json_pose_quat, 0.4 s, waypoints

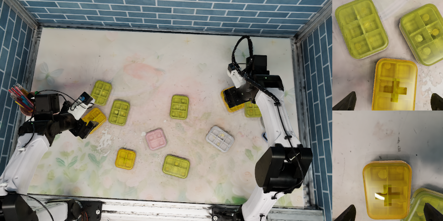R 454 -288 62, 15 7 -99, 42 -91 0, 81. L 342 279 71, 36 -33 -88, -62 -78 4, 87. Camera 174 -27 948, 23 1 -97, 5 -100 0
{"right": {"position": [0.454, -0.288, 0.062], "rotation": [0.019, -0.974, -0.212, -0.082], "gripper": 0.081}, "left": {"position": [0.342, 0.279, 0.071], "rotation": [0.099, 0.915, -0.316, 0.230], "gripper": 0.087}}

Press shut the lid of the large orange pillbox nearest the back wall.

{"right": {"position": [0.454, -0.286, 0.021], "rotation": [0.018, -0.975, -0.210, -0.074], "gripper": 0.082}, "left": {"position": [0.417, 0.275, 0.089], "rotation": [0.051, 0.931, -0.191, 0.308], "gripper": 0.088}}
